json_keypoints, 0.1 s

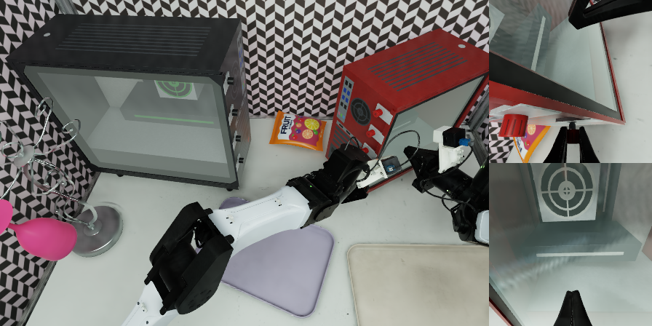R 489 -322 152, 86 51 -11, 51 -86 -2, 0. L 463 -203 122, 71 -53 -47, -69 -39 -61, 13. Camera 2 -2 725, 62 9 -78, 5 -100 -8
{"right": {"points": [386.8, -382.4, 164.9, 484.4, -313.0, 152.1, 494.5, -330.2, 151.8]}, "left": {"points": [377.8, -140.2, 178.5, 451.5, -209.7, 112.1, 474.2, -196.8, 132.1]}}

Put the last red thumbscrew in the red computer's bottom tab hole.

{"right": {"points": [386.7, -382.2, 165.0, 484.2, -312.8, 152.2, 494.4, -330.1, 151.8]}, "left": {"points": [378.7, -145.1, 179.6, 454.4, -213.5, 115.1, 472.6, -203.3, 130.9]}}
